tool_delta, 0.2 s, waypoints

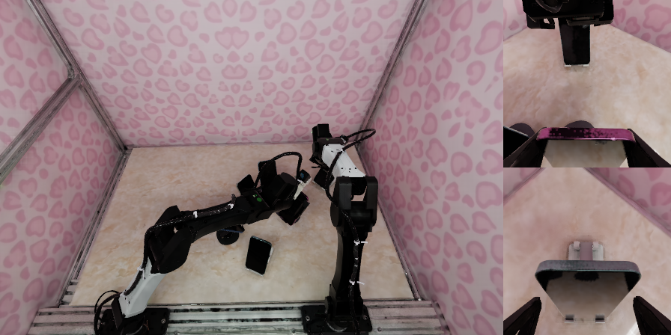R 308 777 644, 43 83 37, 68 -3 -73, 90. L 154 745 476, 61 60 51, 64 1 -77, 72. Camera 882, -1 77 64, 100 2 0

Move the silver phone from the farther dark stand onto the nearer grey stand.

R507501460507500501501 L524500482501502501489
